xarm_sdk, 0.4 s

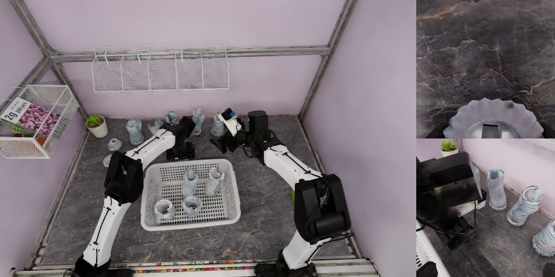R 448 -106 229, 58 71 -40, 78 -63 0, 88. L 479 59 35, 26 1 -97, 5 -100 1, 70. Camera -116 -50 876, 64 -1 -77, -3 -100 -1
right.set_servo_cartesian([448.0, -105.8, 229.4, 179.5, -66.7, 51.6])
right.set_gripper_position(839)
left.set_servo_cartesian([478.9, 59.2, 35.5, 179.6, -15.1, 2.8])
left.set_gripper_position(673)

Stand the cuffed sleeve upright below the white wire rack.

right.set_servo_cartesian([383.7, -82.9, 237.6, 176.0, -64.7, 68.2])
right.set_gripper_position(847)
left.set_servo_cartesian([478.8, 59.2, 35.4, 179.6, -15.1, 2.8])
left.set_gripper_position(276)
